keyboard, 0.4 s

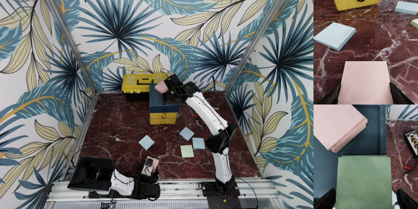R 116 633 539, -2 84 54, 100 -2 6, 94. L -19 869 220, 28 52 81, 94 1 -33, 74. Camera 882, 2 78 62, 100 -2 0

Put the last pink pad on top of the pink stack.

R> r16 s7 x1 L> a1 r36 w9 e1 x11
